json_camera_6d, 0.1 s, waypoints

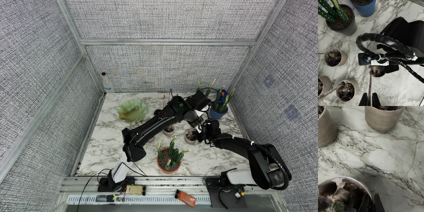R 247 179 915, -39 3 92, 78 -51 35, 7. L 192 69 711, 42 24 87, 52 72 -45, 7. Camera 876, 1 -64 -77
{"right": {"position": [0.247, 0.179, 0.915], "rotation": [-0.484, -0.857, -0.179, 0.784, -0.515, 0.348], "gripper": 0.007}, "left": {"position": [0.192, 0.069, 0.711], "rotation": [0.741, -0.648, -0.176, 0.523, 0.722, -0.453], "gripper": 0.007}}

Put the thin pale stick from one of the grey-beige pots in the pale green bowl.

{"right": {"position": [0.247, 0.179, 0.916], "rotation": [-0.480, -0.858, -0.182, 0.789, -0.513, 0.339], "gripper": 0.000}, "left": {"position": [0.189, 0.073, 0.706], "rotation": [0.749, -0.644, -0.157, 0.524, 0.720, -0.455], "gripper": 0.001}}
